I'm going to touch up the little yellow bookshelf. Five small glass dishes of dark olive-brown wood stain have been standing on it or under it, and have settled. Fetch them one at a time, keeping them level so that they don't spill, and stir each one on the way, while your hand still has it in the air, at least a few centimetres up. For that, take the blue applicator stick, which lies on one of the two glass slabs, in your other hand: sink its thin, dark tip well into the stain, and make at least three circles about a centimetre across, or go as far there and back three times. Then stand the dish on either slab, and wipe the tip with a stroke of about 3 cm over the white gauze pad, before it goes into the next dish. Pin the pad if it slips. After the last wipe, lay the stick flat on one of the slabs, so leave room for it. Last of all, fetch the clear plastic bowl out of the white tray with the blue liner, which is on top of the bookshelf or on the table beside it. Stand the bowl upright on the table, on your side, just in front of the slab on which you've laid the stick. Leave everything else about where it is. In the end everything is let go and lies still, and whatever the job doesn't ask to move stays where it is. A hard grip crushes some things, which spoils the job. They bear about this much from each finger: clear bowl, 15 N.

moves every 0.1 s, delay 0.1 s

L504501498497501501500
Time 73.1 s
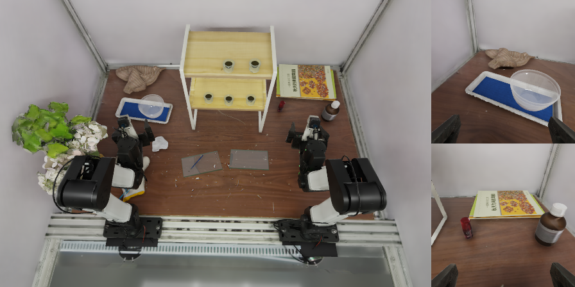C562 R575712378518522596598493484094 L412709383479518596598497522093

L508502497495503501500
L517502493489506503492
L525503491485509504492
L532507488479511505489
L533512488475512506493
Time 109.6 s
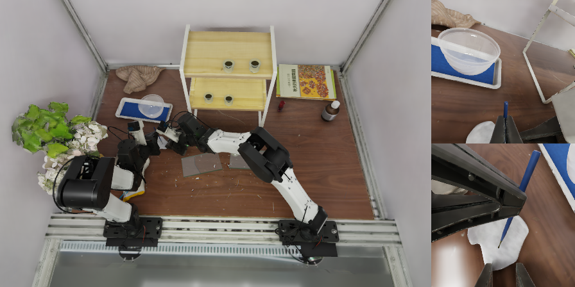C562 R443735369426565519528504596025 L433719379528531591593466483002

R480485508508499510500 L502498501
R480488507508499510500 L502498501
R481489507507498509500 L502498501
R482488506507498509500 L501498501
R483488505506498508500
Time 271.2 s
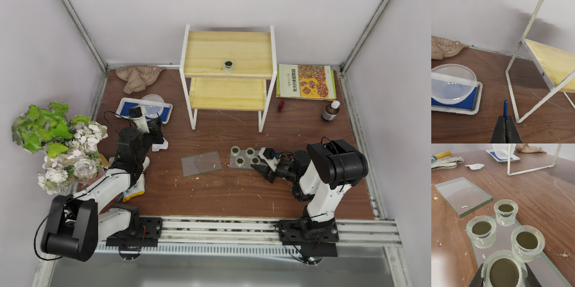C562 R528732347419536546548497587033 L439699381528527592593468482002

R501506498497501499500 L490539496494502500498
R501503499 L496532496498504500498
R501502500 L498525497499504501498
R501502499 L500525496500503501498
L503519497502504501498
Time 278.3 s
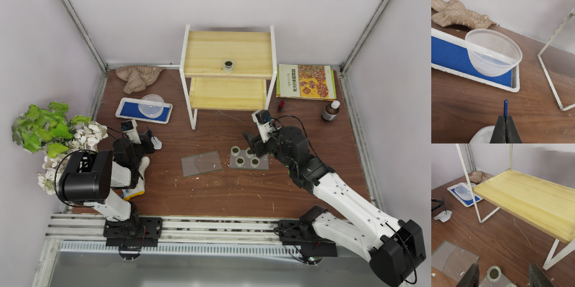C562 R518682357449541576582497557051 L425722381520534592594466492002

R498461513502516503500 L496499501
R502462514502518503506 L498500501
R501463514501519502506
R495454515502520502500
R499462511502516502500
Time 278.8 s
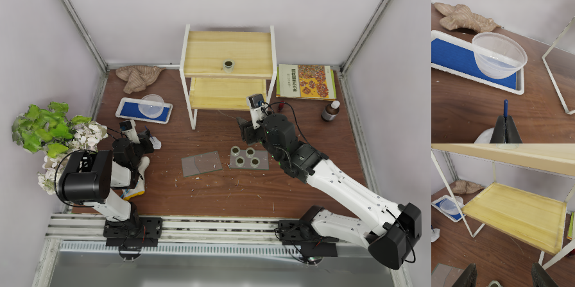C562 R514670362462541583590496543056 L423721382517533593594467495002

R501464513502516502500 L502500500
R499466515501515502500 L502500499
R493462518502514502500 L502500499
R491466519502511502500 L502500499
R493473519502508502500 L502500499
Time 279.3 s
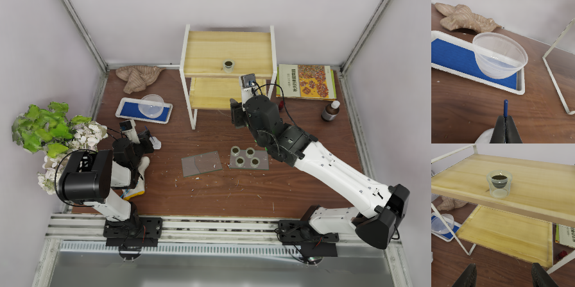C562 R509657369476540588596496528056 L423721382517533593594468495002

R494479517501506502500
R495482515501504502500
R498484510502503502500
R500486510502503503500
R501488511502503503500
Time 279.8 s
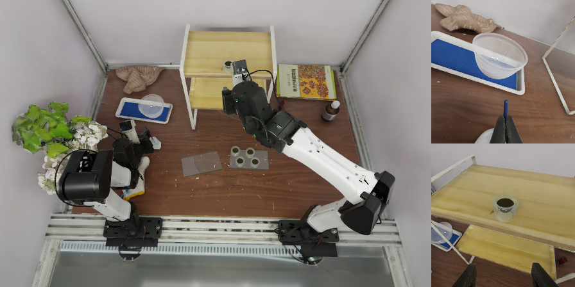C562 R504652374479541589597495525056 L423721382517533593595468495002

R501489513502503503500
R500490512502502503500
R500489511503501503500
R499488510503501504500
R498487509503500504500
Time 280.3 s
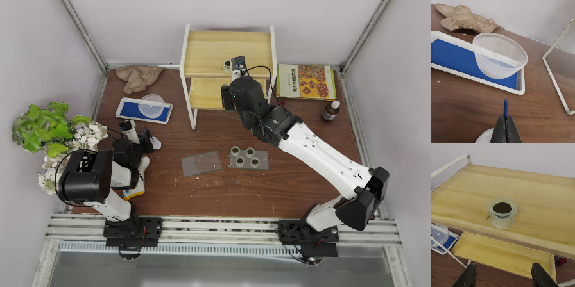C562 R504654378482542589597494522056 L423721382516533593595468495002

R497485507503500505500
R498484505504500505500
R498484504504499504500
R499485503504499504500
R499485503504500504500
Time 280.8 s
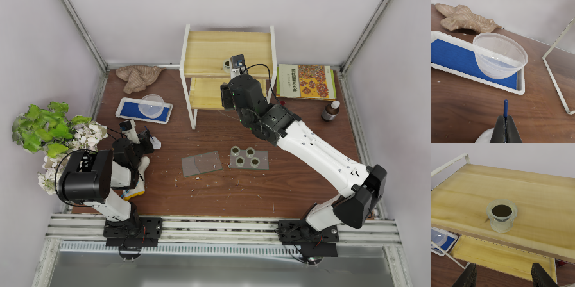C562 R504654380482542589597494522056 L423721382516533593595468495002

R499485503504500504500
R499486503504500504500
R499489502503500503500
R499493501
R500497500
hold
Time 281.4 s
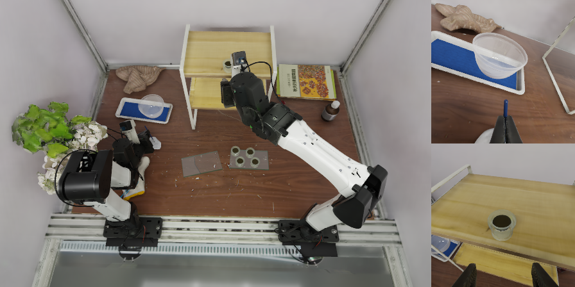C562 R504650380481538590598497522056 L423721382517533593595468495002

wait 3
R499502505 L498500500
R498503510 L497500500
R495504520 L494499501500498499498
R492505525 L491499501
R491505524 L490499501500497500498
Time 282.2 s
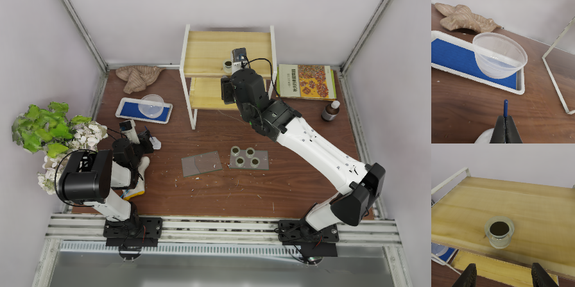C562 R504650384481538591598497521056 L423721381517533593594467494002

R492504520 L488499501500496500498
R493501516 L488499501500496501498
R494499514 L487499501500496501498
R494499513 L488499501500496501498
R495501510 L489499501500496501498
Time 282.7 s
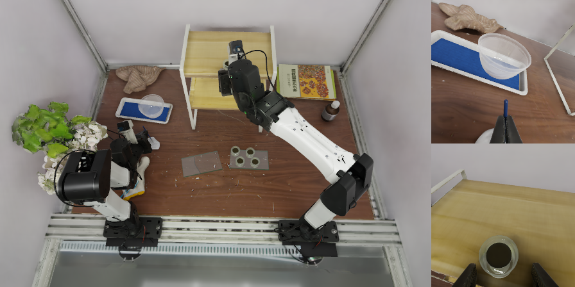C562 R502651392481538590598497521056 L421721381516533593594466496002

R495502509 L488499501500496501498
R496503507 L486498501500495501498
R496502507 L485498501500495501498
R497502505 L486498501500495501498
R497501504 L487498501500495501498
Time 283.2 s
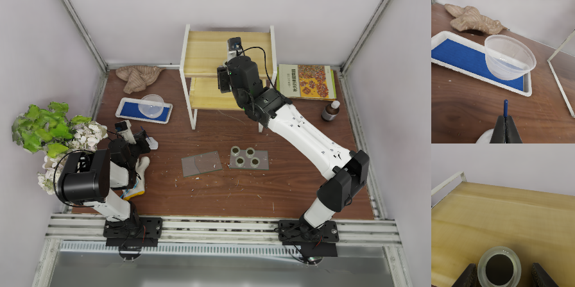C562 R501651394481538590598497522056 L418722381514533593594466498002

R497501503 L490498501500496502498
R497502502 L491498501500497502498
R498503502 L491498501501497502498
R498503502 L491498501501497502498
R498503502 L492498501501497502498
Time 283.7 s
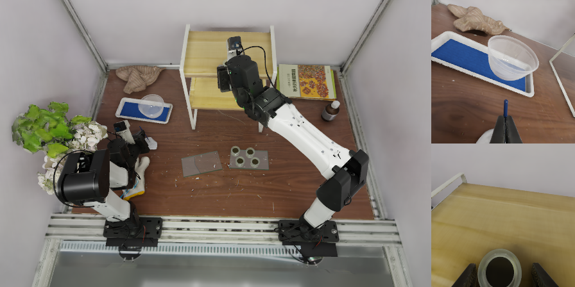C562 R501651395481538590598497522056 L418722381513533593594466499002

R498502501 L493498501500497502498
L495498501
L496498501
R500498500 L497499502
L498499502
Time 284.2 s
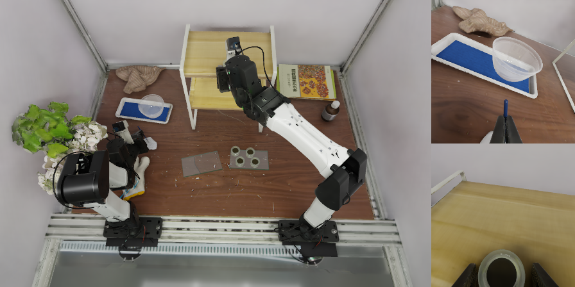C562 R501652395481539590598497522056 L416721381511534594594467501002

L499499502
L500499502
L500499502
L500499501
hold
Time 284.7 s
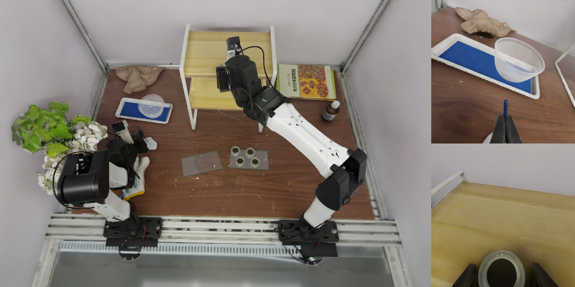C562 R501652395481539590598497522056 L416722381509534594595467502002

L501498501
hold
hold
L501498501
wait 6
L503499500501501499498
L505499500501502499498
L510499500501504499498
L515499500501505499498
L519499500501506499498
L521499500501507499498
L520499500501507499498
L518500499500507499498
